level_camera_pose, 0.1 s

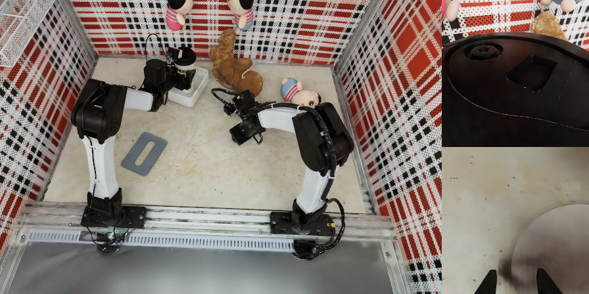R 88 830 517, -20 95 25, 79 1 62, 38. L -126 714 756, 47 24 85, 88 0 -48, 76. Camera 852, 2 87 49, 100 -2 0
R522708379480595525579501562038 L469678439547524585588500452076

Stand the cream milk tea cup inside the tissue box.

R522709379479594525579501562038 L469684439547525585588499452075
